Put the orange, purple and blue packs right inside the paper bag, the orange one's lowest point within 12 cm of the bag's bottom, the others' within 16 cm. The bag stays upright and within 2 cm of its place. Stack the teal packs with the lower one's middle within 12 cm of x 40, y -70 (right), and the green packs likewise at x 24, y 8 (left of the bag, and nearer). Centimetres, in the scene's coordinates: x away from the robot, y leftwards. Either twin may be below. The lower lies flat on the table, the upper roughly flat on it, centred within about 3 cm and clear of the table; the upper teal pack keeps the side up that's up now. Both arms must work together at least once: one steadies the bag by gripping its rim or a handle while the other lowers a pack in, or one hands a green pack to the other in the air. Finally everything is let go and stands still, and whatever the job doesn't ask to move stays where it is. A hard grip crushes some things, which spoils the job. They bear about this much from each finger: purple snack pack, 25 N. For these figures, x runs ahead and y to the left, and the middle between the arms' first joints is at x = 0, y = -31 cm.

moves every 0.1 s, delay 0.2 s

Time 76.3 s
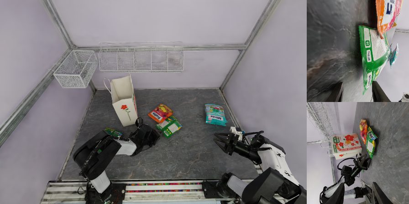C550 R579656320425527561517596478045 L509692340565557551543418538044

L500497504
hold
hold
hold
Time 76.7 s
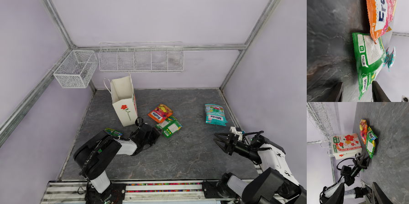C550 R579656320425527561517596478045 L509691342563556555542417537044

hold
L506502503
L511504508
L517506513
L518506515
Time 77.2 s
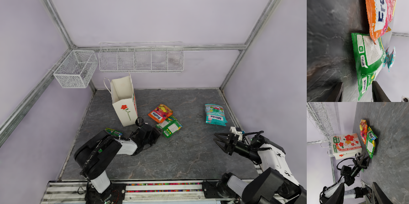C550 R579656320425527561517596478045 L510691343563556555542417537044

L514504512
L508504507
L501503501499499501489
L497503498499499501489
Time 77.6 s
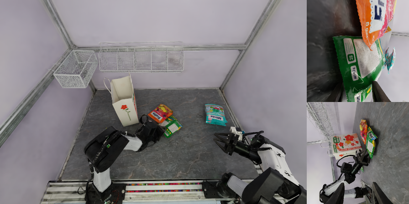C550 R579656320425527561517596478045 L516692348564555555541416536044

L495502496499499501475
L493503494498499502480
L492503493498500503470
L492501492498500502483
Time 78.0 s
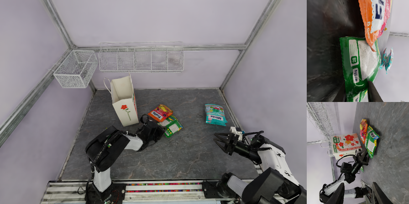C550 R579656320425527561517596478045 L517691349564553555540415535016

L496497491499500502491
L499493490499500501491
L505487487499500501492
L511482484
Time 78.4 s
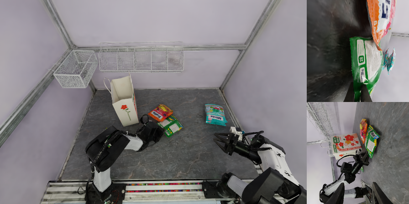C550 R579656320425527561517596478045 L516692348563555555541416536008

L508471484
L504459487
L499456495
L499458500503498497492
